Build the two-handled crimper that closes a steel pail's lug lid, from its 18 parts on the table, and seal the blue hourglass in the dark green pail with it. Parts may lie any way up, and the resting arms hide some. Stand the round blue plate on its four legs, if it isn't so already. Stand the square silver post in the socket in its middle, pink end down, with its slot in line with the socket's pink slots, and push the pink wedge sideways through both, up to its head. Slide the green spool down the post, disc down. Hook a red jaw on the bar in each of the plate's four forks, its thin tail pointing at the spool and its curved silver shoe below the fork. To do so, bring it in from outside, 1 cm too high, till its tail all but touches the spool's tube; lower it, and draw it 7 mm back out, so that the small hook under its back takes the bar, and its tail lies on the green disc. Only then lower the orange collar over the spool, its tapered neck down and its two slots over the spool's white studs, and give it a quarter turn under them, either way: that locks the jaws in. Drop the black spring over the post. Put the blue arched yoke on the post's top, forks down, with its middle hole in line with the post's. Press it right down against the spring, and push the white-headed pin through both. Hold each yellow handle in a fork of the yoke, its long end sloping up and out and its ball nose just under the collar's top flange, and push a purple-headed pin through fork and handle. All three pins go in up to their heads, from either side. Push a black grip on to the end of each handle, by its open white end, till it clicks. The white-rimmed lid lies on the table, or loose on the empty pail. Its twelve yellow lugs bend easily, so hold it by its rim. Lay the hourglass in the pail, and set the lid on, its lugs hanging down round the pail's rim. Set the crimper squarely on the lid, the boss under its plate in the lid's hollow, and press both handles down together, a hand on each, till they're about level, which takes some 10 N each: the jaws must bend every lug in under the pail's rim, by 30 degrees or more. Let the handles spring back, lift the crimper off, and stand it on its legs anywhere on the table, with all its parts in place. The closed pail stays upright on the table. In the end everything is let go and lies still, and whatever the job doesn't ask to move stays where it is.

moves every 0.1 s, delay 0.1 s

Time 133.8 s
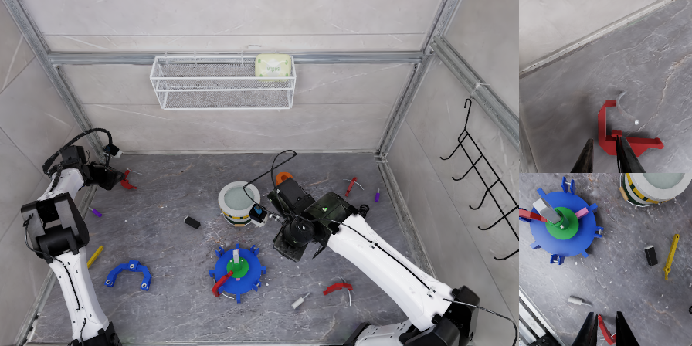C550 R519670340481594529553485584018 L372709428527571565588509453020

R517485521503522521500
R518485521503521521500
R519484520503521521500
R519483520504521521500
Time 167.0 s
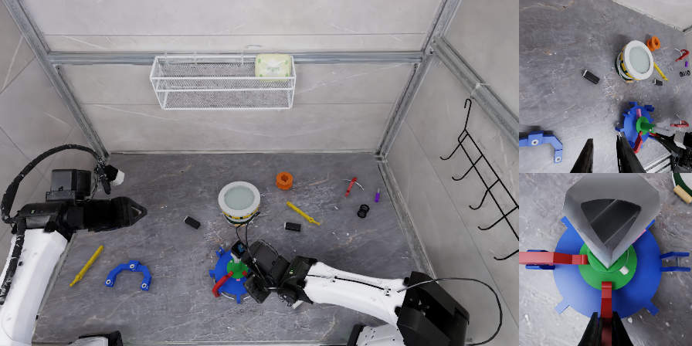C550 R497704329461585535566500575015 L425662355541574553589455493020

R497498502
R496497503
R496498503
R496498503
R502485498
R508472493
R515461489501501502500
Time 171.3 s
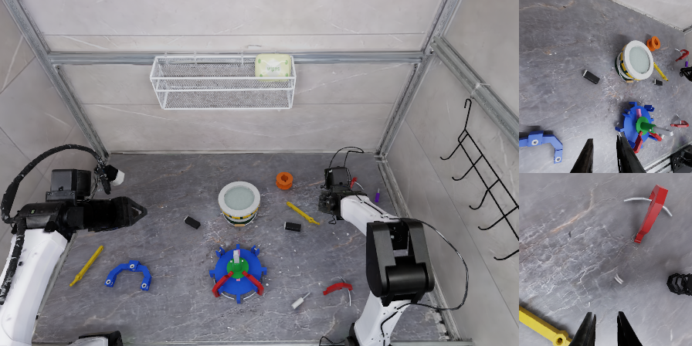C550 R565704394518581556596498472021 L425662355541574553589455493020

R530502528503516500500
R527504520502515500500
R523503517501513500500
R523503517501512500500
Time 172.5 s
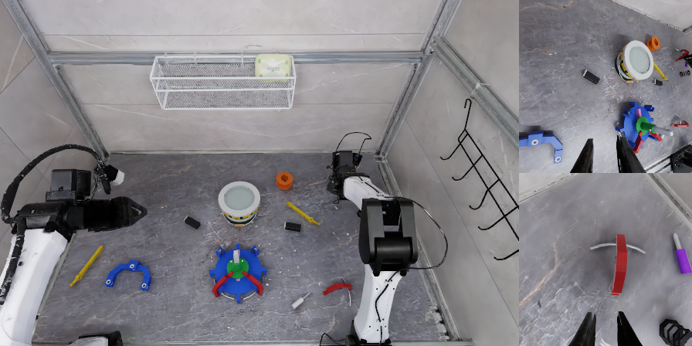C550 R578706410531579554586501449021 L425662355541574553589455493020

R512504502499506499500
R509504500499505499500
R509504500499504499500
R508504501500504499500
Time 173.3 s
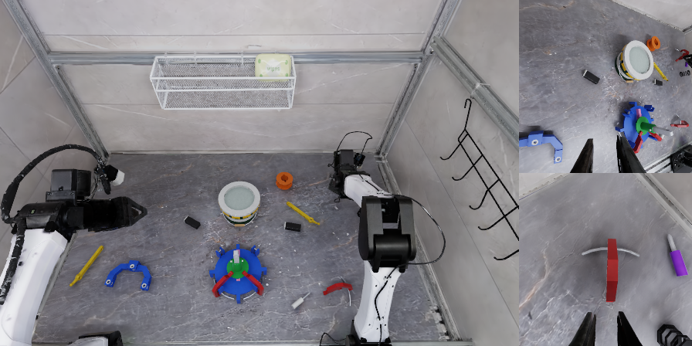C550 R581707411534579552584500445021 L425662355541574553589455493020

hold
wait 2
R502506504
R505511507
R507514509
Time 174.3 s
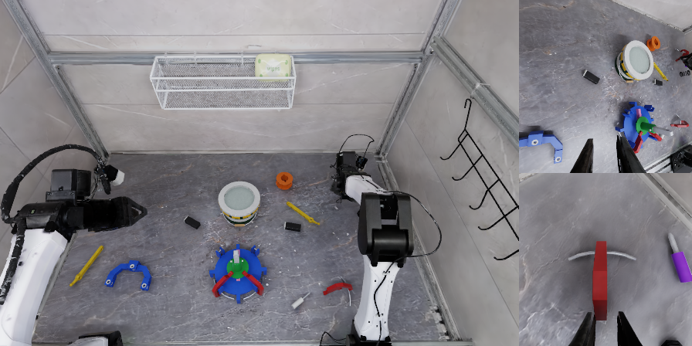C550 R584712412535580549582499443021 L425662355541574553589455493020

R502504510
R503506508
R502505508
R501503506
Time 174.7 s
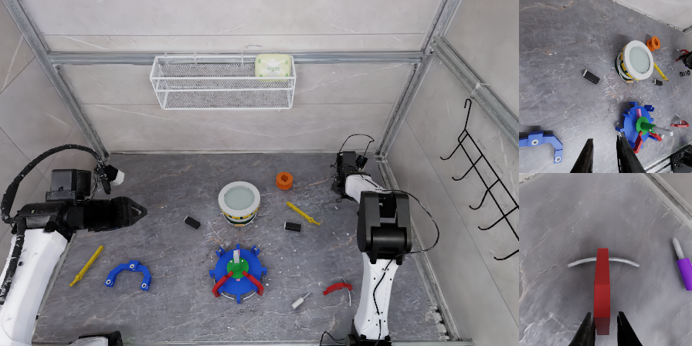C550 R585714414535580549582499442021 L425662355541574553589455493020

R499500506
R499498505
R498498505
R498499505
R498499504
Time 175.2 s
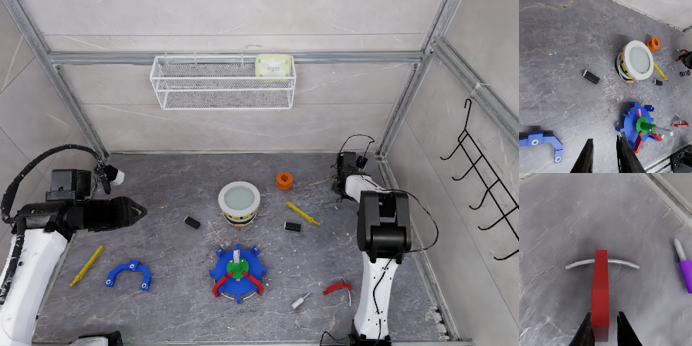C550 R586715415535579549582499442021 L425662355541574553589455493020

R499499504
R499500502
hold
hold
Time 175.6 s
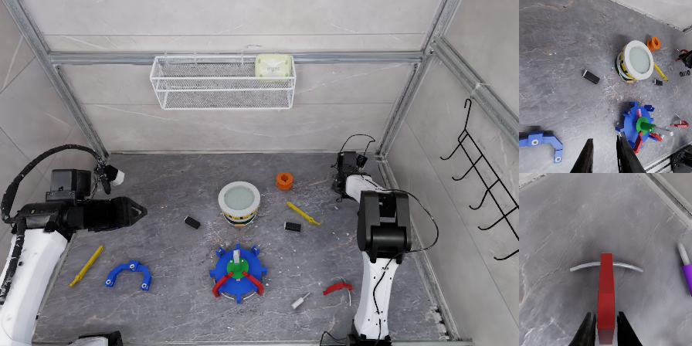C550 R585714416534579551583500444021 L425662355541574553589455493020

hold
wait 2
R500501499500501500495
R500501499500501500495
R500501499500501500495
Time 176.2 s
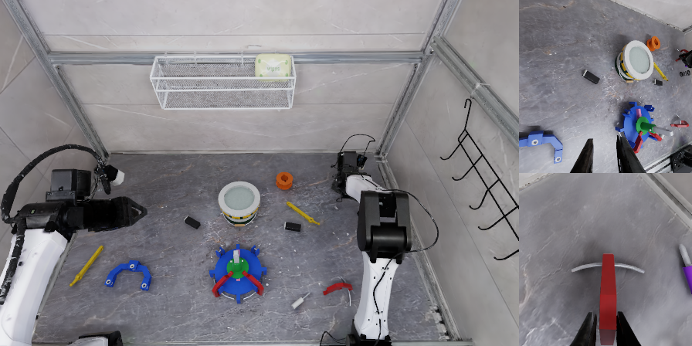C550 R585714416534579552583501444018 L425662355541574553589455493020

R500501499500501500495
R500501499500500499495
R500501499500500499495
R500501499499500500495
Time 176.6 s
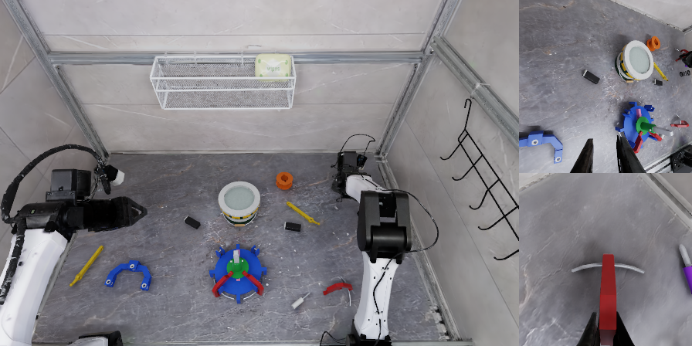C550 R585714416534579552583501444011 L425662355541574553589455493020

R500502498499501500495
R500502498499500500495
R500502498499500500495
R500502498499500500507
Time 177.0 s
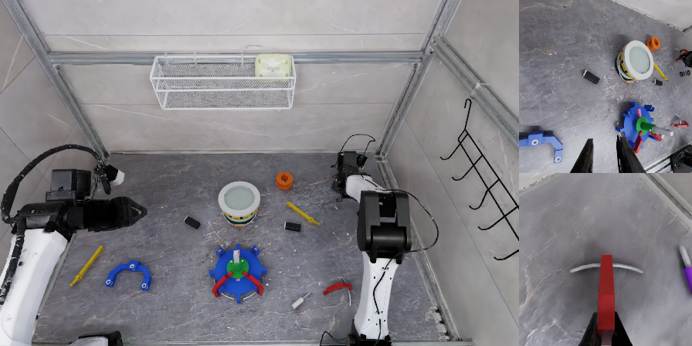C550 R585714416534578552583501444010 L425662355541574553589455493020

R500502498
R500502498
R500502498
R500502498
R500502498
R500501498
R500502498
R500502498
R500502498
R500502498
R500502498
R500501498
R496486496498500500490
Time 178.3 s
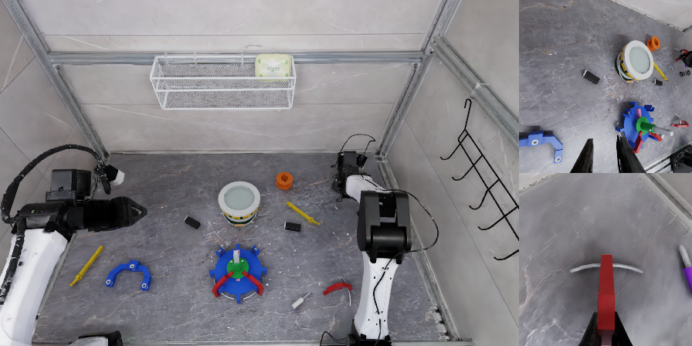C550 R585714416534578552583501444010 L425662355541574553589455493020

R492471494497500501490
R480470485494501503490
R470470477493501506490
R461470474493501507490
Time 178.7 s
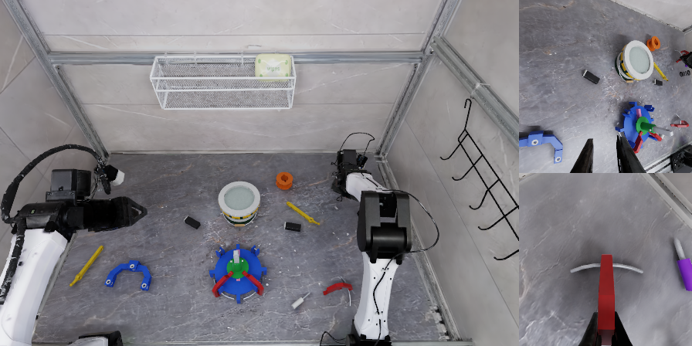C550 R584713413534582546582498443010 L425662355541574553589455493020

R467472482497501506490
R468472483498502507490
R467471483498503509490
R462470479496503510490
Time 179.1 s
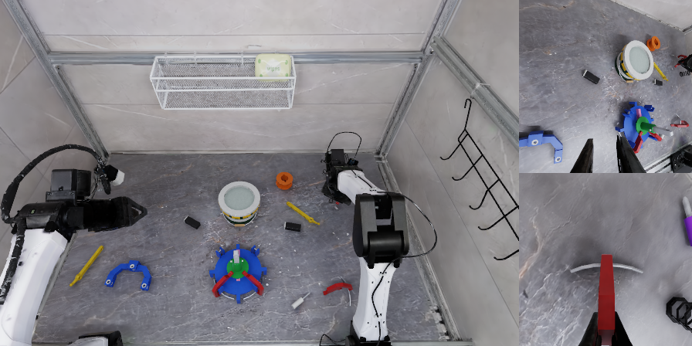C550 R574711405531588537582496443010 L425662355541574553589455493020

R466471485498501509490
R465470485498501509490
R464469483498502509490
R460469480497503510490
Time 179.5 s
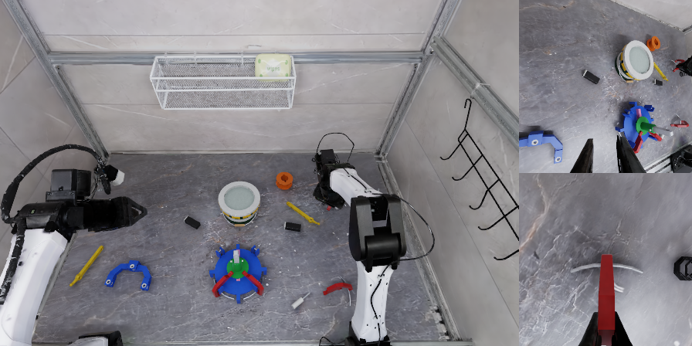C550 R565710398526592528581495442010 L425662355541574553589455493020

R465469485499502509490
R465469485499503510490
R465468484499503510490
R460467481498503511490
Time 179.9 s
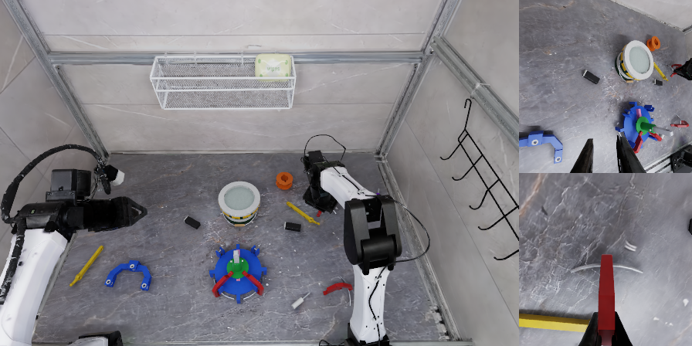C550 R555709390521596519580495441010 L425662355541574553589455493020

R466468485500502510490
R464468484499503510490
R464469482498504510490
R459469479497504511490
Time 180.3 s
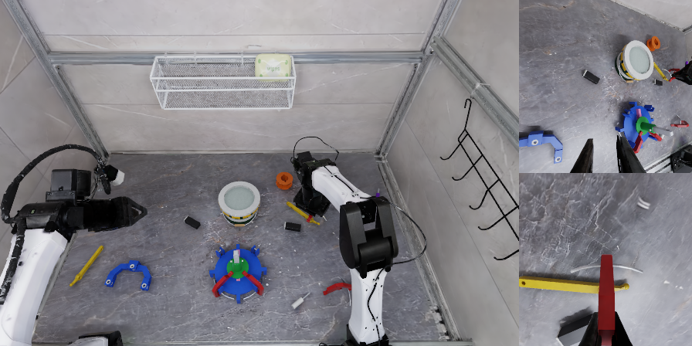C550 R546707384515598512580495440010 L425662355541574553589455493020

R465472483498502510490
R465472481497503510490
R464471480497503511490
R459470477496504512490
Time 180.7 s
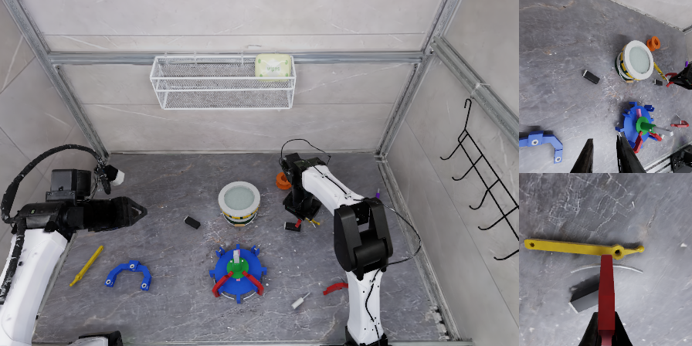C550 R536705378509599505579496438010 L425662355541574553589455493020

R465473481497502510490
R464472480496503510490
R464473478496503511490
R459473475494504512490
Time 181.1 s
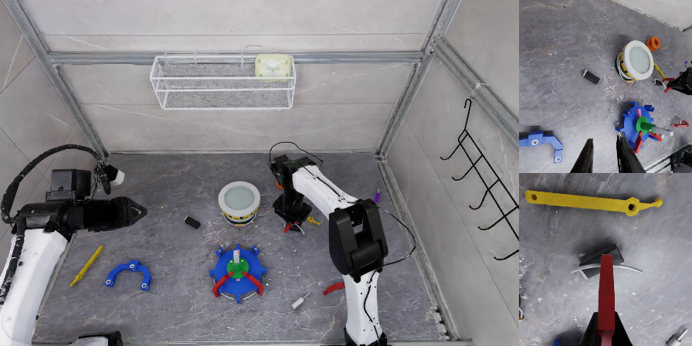C550 R526703371503600498578497437010 L425662355541574553589455493020

R465476478495503510490
R464475478495503510490
R464477477494503510490
R461478474493503511490
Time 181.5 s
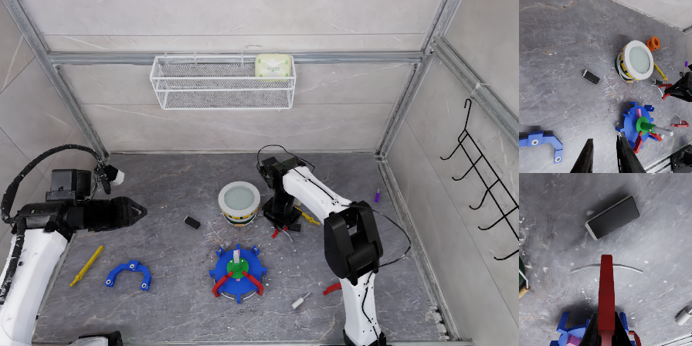C550 R516700364496600491577497436010 L425662355541574553589455493020

R466479478494503510490
R471487481494503509490
R475492485495503508490
R477496486496502507490
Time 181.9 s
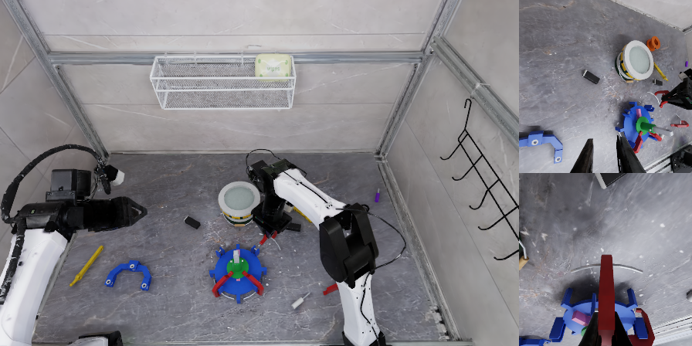C550 R508699358490598485576498435010 L425662355541574553589455493020

R479498487496502506490
R483501489497501505490
R486501491498501504490
R488502493499501504490
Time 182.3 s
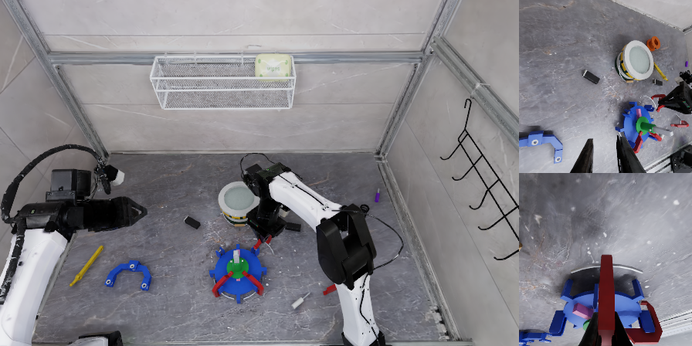C550 R504700355487597482575498434010 L425662355541574553589455493020

R487501493499501504490
R487500494500500504490
R487498494500500504490
R489497495500500503490
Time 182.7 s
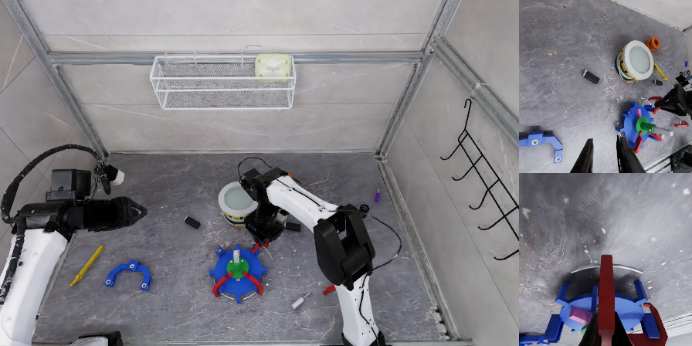C550 R502703353486597481575497433010 L425662355541574553589455493020

R491494496500500503490
R492493498501500503490
R493493498500500503490
R494493497500500503490
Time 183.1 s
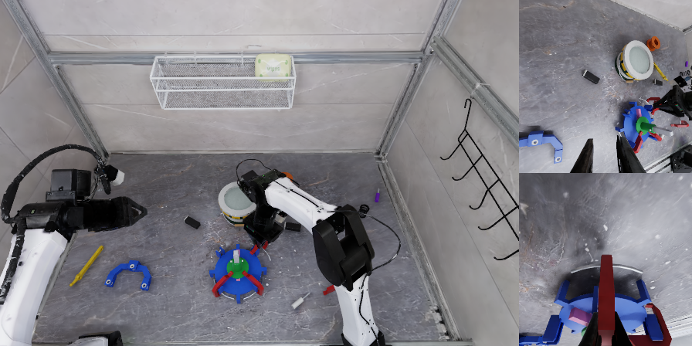C550 R501704353486597481575498433010 L425662355541574553589455493020

R494493497500500503490
R494493498
R496493499
R497493500
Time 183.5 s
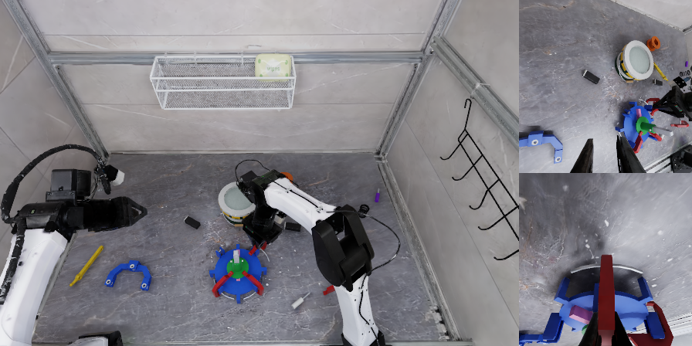C550 R500703352485597480575498433010 L425662355541574553589455493020

R498494501
R499494501
R499494501
R500494502
R500495501
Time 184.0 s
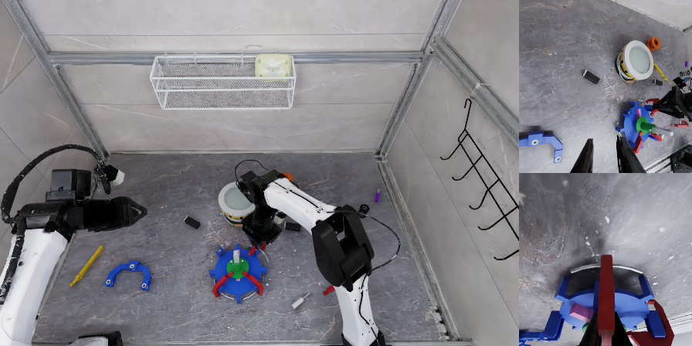C550 R500703352484597480574498433010 L425662355541574553589455493020

R500496501
R500498501
hold
hold
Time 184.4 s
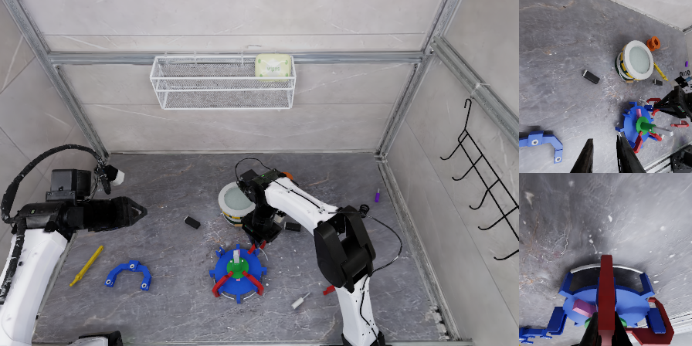C550 R500702352483597482574500433010 L425662355541574553589455493020

R501502499
R501502499
R501502499
R501502499
R501502499
hold
R501502499
R499502497
R497502495
R495502493501500499490
R496502493
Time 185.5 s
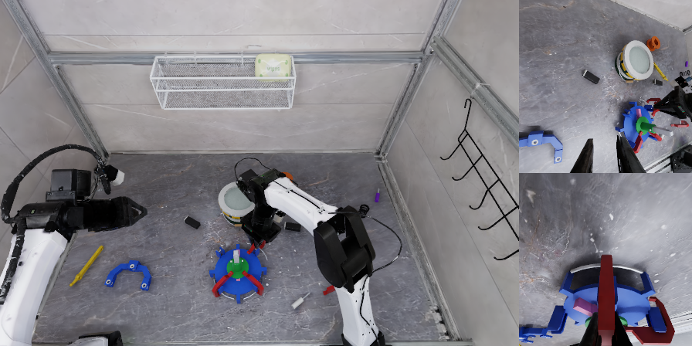C550 R499702352483597482575500433010 L425662355541574553589455493020

R498501496
hold
hold
hold
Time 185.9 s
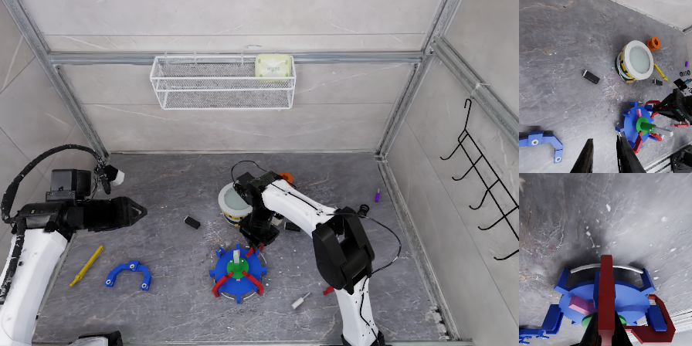C550 R498702350484597481575499434010 L425662355541574553589455493020

hold
R501500503
R503500505
R502500504
R500500501
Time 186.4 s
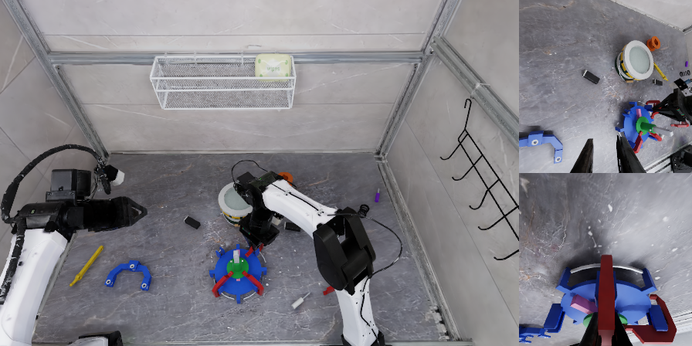C550 R498702350484597482575500433010 L425662355541574553589455493020

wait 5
R497501498
R494501495
R495501495
R494501493
R494501492
R494500492
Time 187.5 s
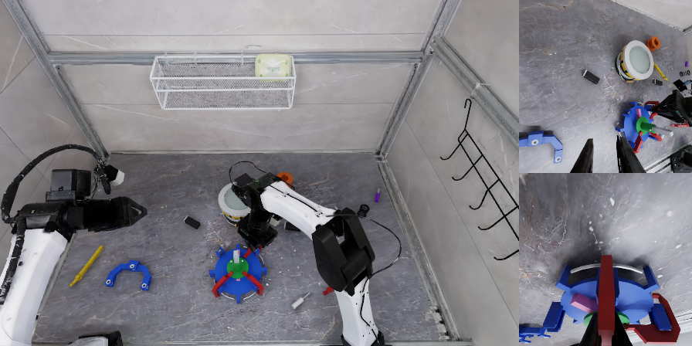C550 R497702349484597482575500433010 L425662355541574553589455493020

R495500494
R497500496
R499501498
R498503497
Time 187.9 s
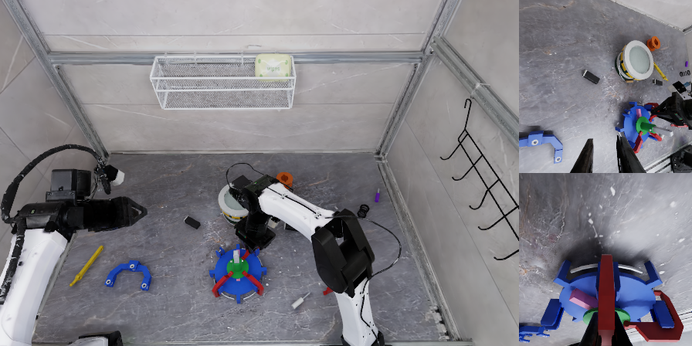C550 R495702348484597482575500433010 L425662355541574553589455493020

R496505495
R496504495
R497502497
R498501498
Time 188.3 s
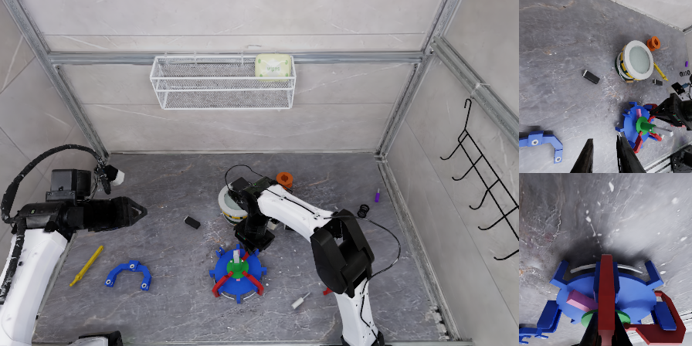C550 R495703347484597482574500433010 L425662355541574553589455493020

hold
hold
hold
hold
R499500498
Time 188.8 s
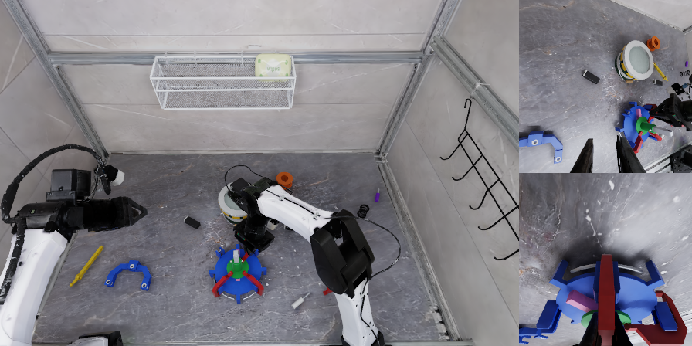C550 R495703346484597482574500433010 L425662355541574553589455493020

R498499498
R499499498
hold
R500503500
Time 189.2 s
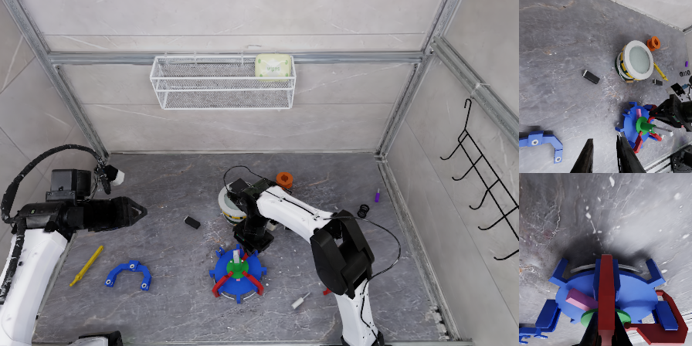C550 R494703346484597482574500433010 L425662355541574553589455493020

R500505500499500501490
R501508500498500502490
R501509501497500502490
R501507501
R500505500
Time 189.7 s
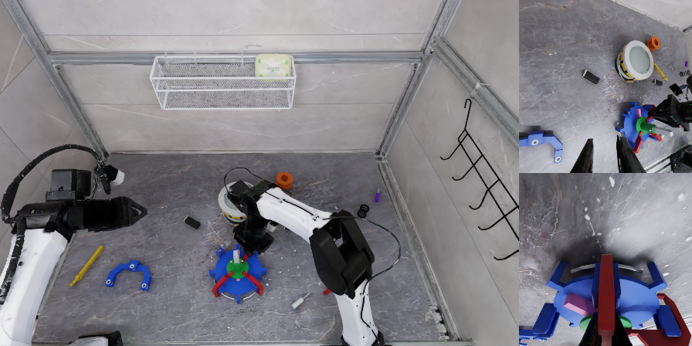C550 R494705346483597483574501433010 L425662355541574553589455493020

R500504500
R501504500
R500504500
R500504500
R500505500
